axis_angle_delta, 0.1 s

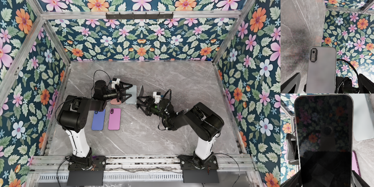R 322 15 123, 52 83 -18, -16 -11 -98, 72. L 393 74 139, 29 -95 -14, 12 -11 99, 94. Camera -121 10 970, 51 0 -86, -1 -100 -1

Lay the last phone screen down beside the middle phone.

right position: 0.8 0.8 4.5; rotation: 0.59 -0.81 -0.06 9.4; gripper: 5.5
left position: -0.6 -0.6 2.3; rotation: -0.47 -0.52 -0.72 9.8; gripper: 9.5
